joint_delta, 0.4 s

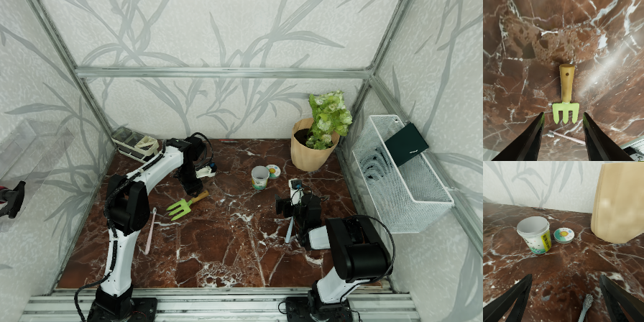R joints 5 93 20 50 -8 -4, 380 -250 78, 90 21 -38, 23 -97 1, 94. L joints -23 130 114 -74 -2 34, 403 131 78, -1 1 -100, -84 -55 0, 56. Camera -115 -59 887, 64 -1 -77, -1 -100 0

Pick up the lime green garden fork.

L490514443572499489499
